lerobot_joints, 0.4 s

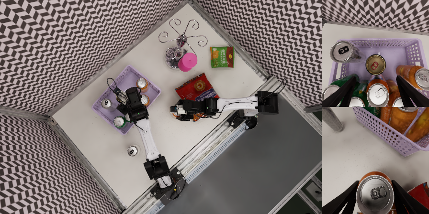R joints 47 87 52 -15 -3 -4, 263 -7 94, 39 50 -77, 79 -61 0, 66. L joints -22 114 100 -42 -20 -26, 495 166 157, 61 11 -78, 17 -99 -1, 84. Camera 210 164 1382, 10 -9 -99, -66 -75 0
{"right_j1.pos": 47.4, "right_j2.pos": 87.2, "right_j3.pos": 51.7, "right_j4.pos": -14.6, "right_j5.pos": -3.2, "right_j6.pos": -4.2, "right_grip.pos": 73, "left_j1.pos": -22.1, "left_j2.pos": 113.8, "left_j3.pos": 100.0, "left_j4.pos": -41.8, "left_j5.pos": -19.7, "left_j6.pos": -25.7, "left_grip.pos": 93}

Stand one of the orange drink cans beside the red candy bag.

{"right_j1.pos": 47.4, "right_j2.pos": 87.2, "right_j3.pos": 51.6, "right_j4.pos": -14.6, "right_j5.pos": -3.2, "right_j6.pos": -4.2, "right_grip.pos": 94, "left_j1.pos": -21.2, "left_j2.pos": 115.6, "left_j3.pos": 101.4, "left_j4.pos": -40.8, "left_j5.pos": -19.3, "left_j6.pos": -25.0, "left_grip.pos": 95}
